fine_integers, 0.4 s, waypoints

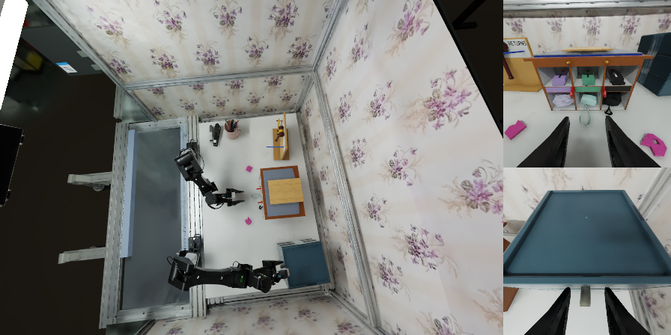R 472 -391 192, 84 3 -54, 3 -100 0, 43. L 309 -8 108, 100 -1 -7, -1 -100 0, 47. Camera 352 -168 1279, 3 27 -96, 99 -11 0
47186,-39134,19250,-27395,-437,-15030,4289,30891,-845,10820,22886,-221,21420,4695

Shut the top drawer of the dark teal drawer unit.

47379,-39078,19341,-27342,-442,-15169,4250,30891,-845,10822,22878,-213,21421,4744
